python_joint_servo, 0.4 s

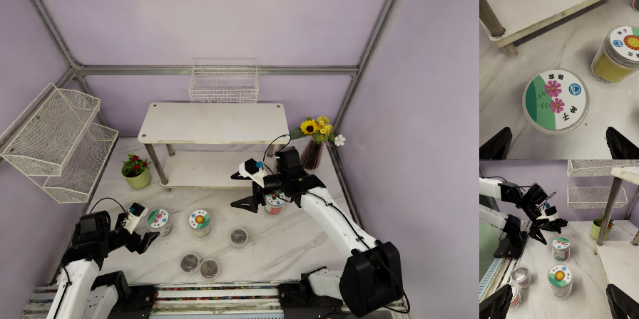R joints 18 74 58 -26 -66 -38, 244 -61 280, 0 96 -27, 100 -1 -2, 93. L joints 13 37 20 -36 36 39, 206 248 104, 60 -47 -65, -61 -79 0, 93. Camera -133 -60 885, 64 -2 -77, -2 -100 1
right.servo_j([0.310, 1.293, 1.012, -0.449, -1.157, -0.670])
right.gripper.move(0.093)
left.servo_j([0.235, 0.650, 0.347, -0.632, 0.630, 0.678])
left.gripper.move(0.093)

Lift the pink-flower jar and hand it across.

left.servo_j([0.051, 0.806, 0.244, -0.264, 0.463, 0.487])
